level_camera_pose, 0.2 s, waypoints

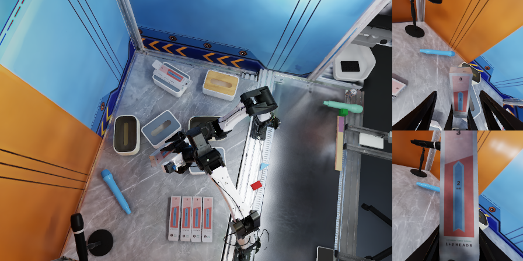R -121 1134 264, -95 10 -30, -31 -50 81, 48. L -119 1018 188, -86 51 -3, -31 -48 82, 76. Camera 1299, 0 96 29, 100 0 0
R470784316405510470469450581048 L470754297414551497469452582076

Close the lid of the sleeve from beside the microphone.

R470784316405510470469450581037 L465757298413550499471451582076
